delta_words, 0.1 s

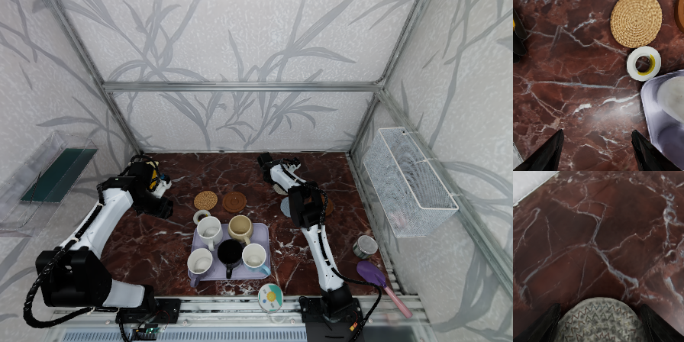R 161 865 658, 58 71 40, 57 0 -82, 84. L -352 732 414, 6 97 24, 97 0 -25, 71. Camera 883, 0 77 64, 100 0 0

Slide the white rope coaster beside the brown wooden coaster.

R left 48 down 14 near 19 tipnear 3 ccw 6 tipleft 6 close 1 L right 0 tipaway 0 close 1
